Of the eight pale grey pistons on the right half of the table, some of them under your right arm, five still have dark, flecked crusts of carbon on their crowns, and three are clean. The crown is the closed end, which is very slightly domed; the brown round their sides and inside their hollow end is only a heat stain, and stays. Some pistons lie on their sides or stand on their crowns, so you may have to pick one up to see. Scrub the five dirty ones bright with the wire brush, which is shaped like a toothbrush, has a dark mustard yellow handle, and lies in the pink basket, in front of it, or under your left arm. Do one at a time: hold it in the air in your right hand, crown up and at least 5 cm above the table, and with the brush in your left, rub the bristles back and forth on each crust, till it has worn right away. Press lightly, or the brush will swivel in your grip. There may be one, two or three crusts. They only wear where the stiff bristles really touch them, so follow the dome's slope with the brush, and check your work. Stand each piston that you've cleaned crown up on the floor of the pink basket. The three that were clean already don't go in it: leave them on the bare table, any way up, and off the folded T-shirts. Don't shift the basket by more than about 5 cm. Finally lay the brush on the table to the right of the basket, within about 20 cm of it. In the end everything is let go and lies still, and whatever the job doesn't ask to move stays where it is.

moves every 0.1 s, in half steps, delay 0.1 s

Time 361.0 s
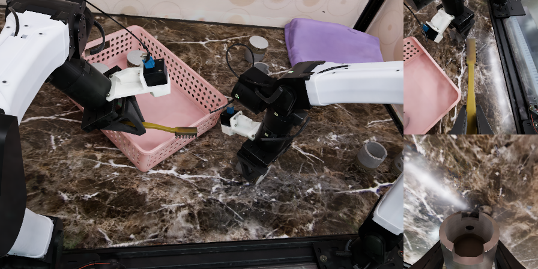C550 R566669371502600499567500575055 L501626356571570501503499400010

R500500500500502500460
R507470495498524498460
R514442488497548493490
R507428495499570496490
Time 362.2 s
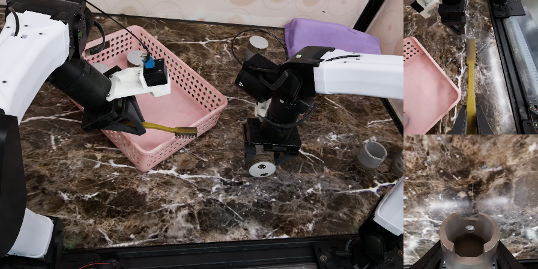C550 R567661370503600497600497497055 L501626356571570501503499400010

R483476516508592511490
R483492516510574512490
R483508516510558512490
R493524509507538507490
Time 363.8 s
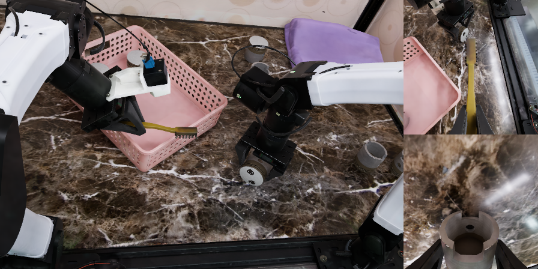C550 R566669370500600498585499447073 L501626356571570501503499400010

hold
R509468491494478497500
R517438480488456496500
R510420487490432500500
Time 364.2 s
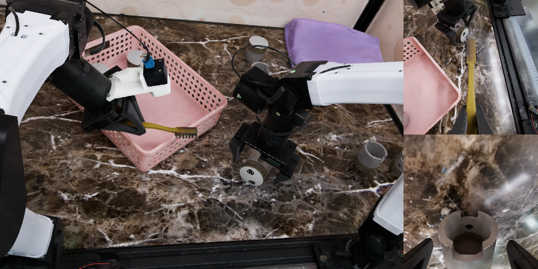C550 R567668369501600496586497450089 L501626356571570501503499400010

R498414498493418509500
R500440498491408507500
R505466495487402504500
R510484489486398500500
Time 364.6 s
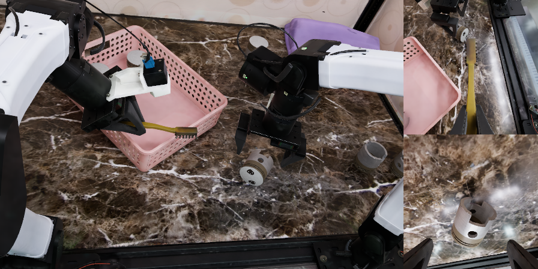C550 R566658371500600495598499482089 L501626356571570501503499400010

R509492491484398498500
R507496493484398496500
R505498497484398496500
R506496499484398496500
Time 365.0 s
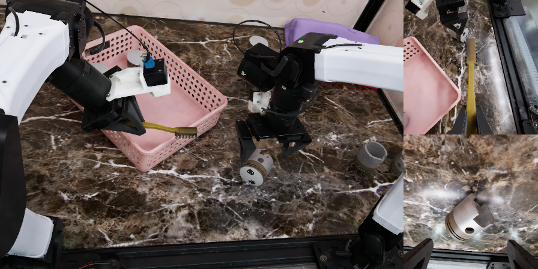C550 R568657371505599490596498528089 L501626356571570501503499400010

R506496499487398494500
R506496501489396492500
R508496503489396490500
R504496503492396489500
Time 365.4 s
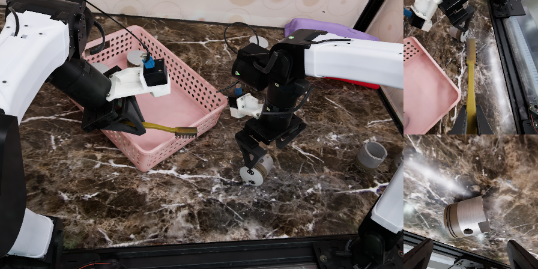C550 R568657372512599488574500567089 L501626356571570501503499400010

R502498502492394487500
R502498502494394487500
R501496504494396485500
R501496506496396485500
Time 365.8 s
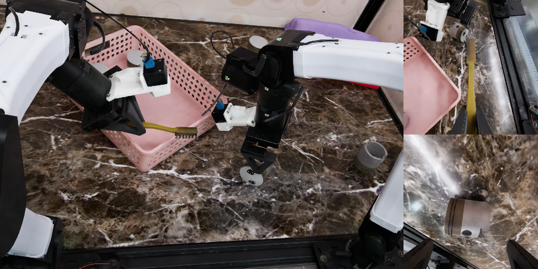C550 R568658373520598494535499594089 L501626356571570501503499400010

R499496508496396485500
R497498508498396484500
R497500510500396484500
R495502509502396486500
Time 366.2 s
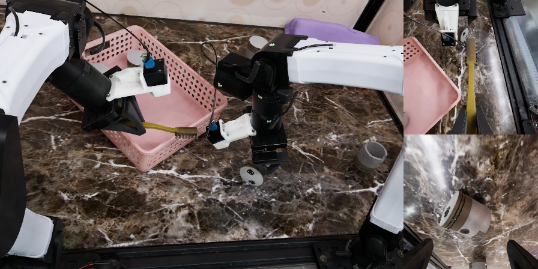C550 R567657375527596505488499599089 L501626356571570501503499400010

R495502507504396486500
R491494509506394489500
R486488510509394491500
R486486510507422495500
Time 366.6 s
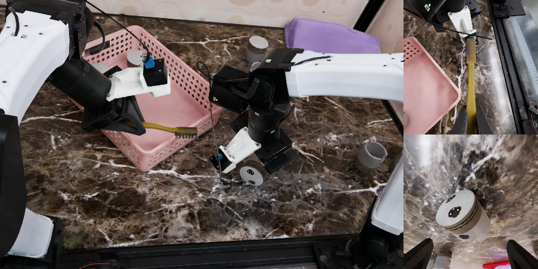C550 R566659375528594518443501582089 L501626356571570501503499400010

R491488509505450497500
R491490507504472499500
R496492501502482498500
R498492498502488498500
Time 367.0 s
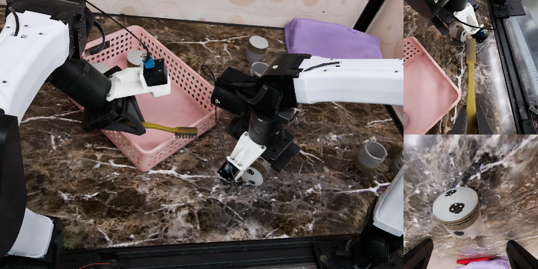C550 R565658377523594526426500567089 L501626356571570501503499400010

R499492496502490498500
R499494496502494500500
R500496498
hold
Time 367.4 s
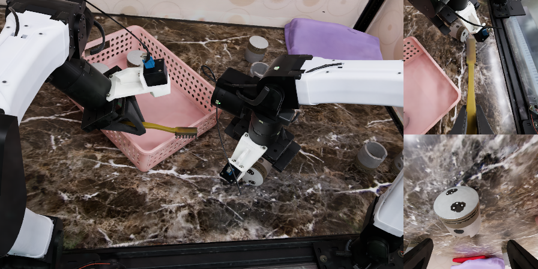C550 R565658376523593528423500564089 L501626356571570501503499400010

hold
hold
R509502491500488498500
R517502482501474496500
R515500484501476496500
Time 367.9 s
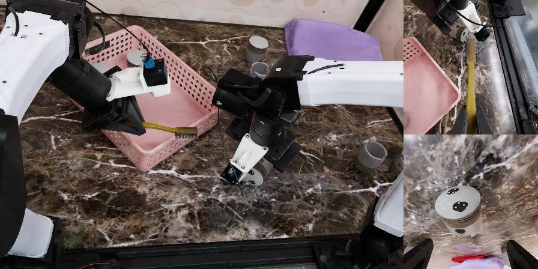C550 R566658376522593529421500561089 L501626356571570501503499400010

R503498494500484498500
R495498503502492500500
R495502503
hold
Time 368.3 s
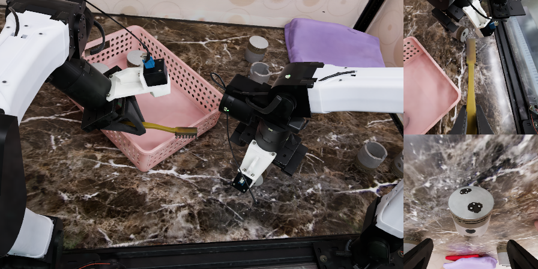C550 R567657374521593531416500554089 L501626356571570501503499400010

hold
hold
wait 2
R498502514517502496500
R496504526533504493500
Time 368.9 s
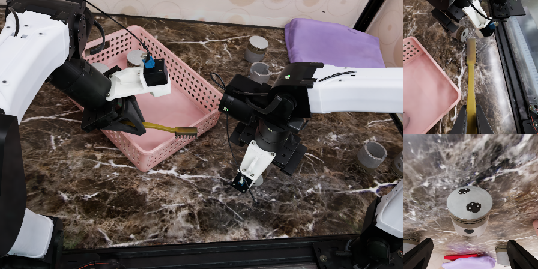C550 R566657374520592532415500553089 L501626356571570501503499400010

R493526517534500489500
R493546507528498486500
R500558502516500488500
R505558505509504491500
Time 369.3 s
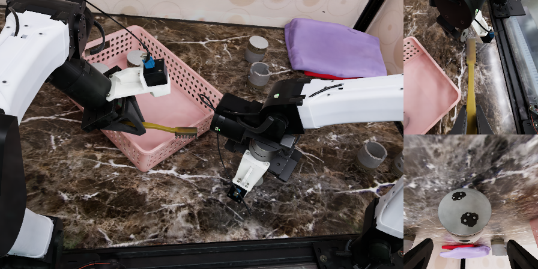C550 R566661375524586545413499550089 L501626356571570501503499400010

R509542507507506495500
R507534505505506497500
R505522505502504498480
R504514503502504498480
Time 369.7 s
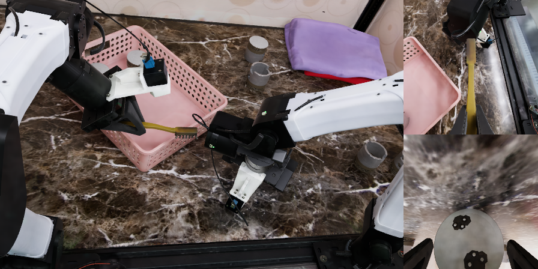C550 R567668374527584546413501550084 L501626356571570501503499400010

R504508503502504498489
R506508503
R506508503
R506508501
R506508501
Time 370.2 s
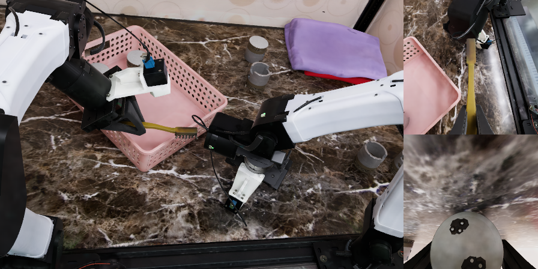C550 R567668375527584547414500550069 L501626356571570501503499400010

R504504501
hold
hold
R502500500500500500460
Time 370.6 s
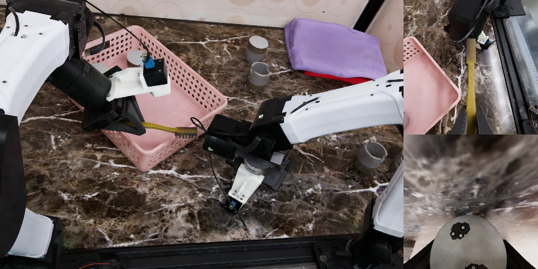C550 R567669375529584547414500551069 L501626356571570501503499400010

R502500500498500500460
R502500500498500500460
R502500500498500500460
R502494474473510506460 L498502502
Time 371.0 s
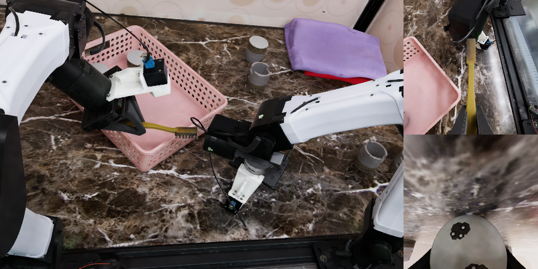C550 R567669375529583547414500551055 L501626356571570501503499400010

R506486448448518512490 L495504503499498504491
R488460448433532530490 L477506517499488506491
R466434454430542548490 L457510530499478506491
R440416467434546561490 L462508527499480504491
